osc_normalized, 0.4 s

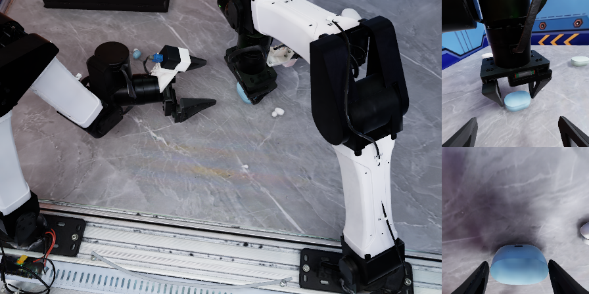R 360 -72 30, 1 0 -100, -83 -56 -1, 66. L 324 17 85, 35 -93 -14, -94 -34 -9, 87. Camera -99 -70 701, 42 5 -91, 13 -99 0

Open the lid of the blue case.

[-0.003, -0.002, 0.095, 0.007, 0.004, -0.006, -0.16, 0.000, 0.000, 0.000, 0.000, 0.000, 0.000, -0.90]
